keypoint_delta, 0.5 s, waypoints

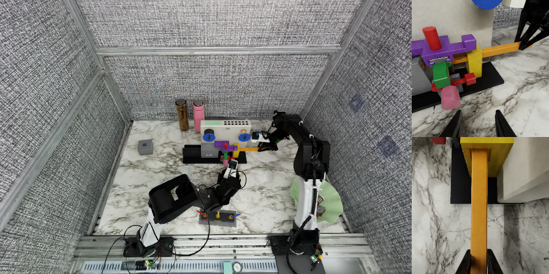R 291 811 572, -50 87 0, 1 0 100, 16. L 128 803 437, 33 30 89, 94 0 -35, 37. Camera 887, 0 78 63, 100 1 0

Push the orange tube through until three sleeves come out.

R501500500500500478500500526 L482478517484522502472543485
